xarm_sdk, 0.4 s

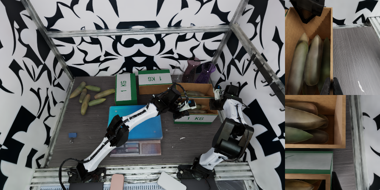R 364 -467 130, 46 -6 -89, -7 -100 4, 4. L 295 -281 154, -5 -82 -57, -100 8 -2, 4. Camera -117 -9 959, 57 -1 -82, -3 -100 -1
right.set_servo_cartesian([364.3, -467.5, 130.4, 177.6, -27.3, -2.7])
right.set_gripper_position(38)
left.set_servo_cartesian([295.4, -281.0, 154.2, -178.1, -55.0, -96.0])
left.set_gripper_position(37)

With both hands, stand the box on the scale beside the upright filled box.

right.set_servo_cartesian([358.9, -461.8, 116.9, 179.8, -24.7, -5.2])
right.set_gripper_position(0)
left.set_servo_cartesian([294.7, -275.4, 142.0, -179.5, -53.9, -95.5])
left.set_gripper_position(0)
